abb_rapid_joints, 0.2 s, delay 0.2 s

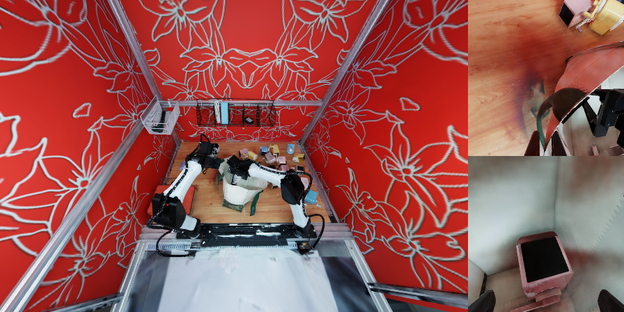R joints 51 121 98 -43 19 -112, 357 49 90, 50 11 -86, 29 92 28, 89. L joints -14 82 74 -46 8 -1, 354 181 198, 51 -29 -81, -32 -94 14, 10. Camera -149 80 879, 64 -1 -77, -1 -100 1
T_ROB_R: MoveAbsJ [50.5,120.8,98.5,-43.5,18.5,-111.9], vmax, fine, tool0;
T_ROB_R: g_MoveTo 89.2;
T_ROB_L: MoveAbsJ [-13.8,82.3,73.9,-46.4,8.2,-0.6], vmax, fine, tool0;
T_ROB_L: g_MoveTo 9.8;

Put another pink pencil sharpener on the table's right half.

T_ROB_R: MoveAbsJ [50.5,120.8,97.6,-42.9,20.1,-112.8], vmax, fine, tool0;
T_ROB_R: g_MoveTo 90.0;
T_ROB_L: g_MoveTo 0.0;
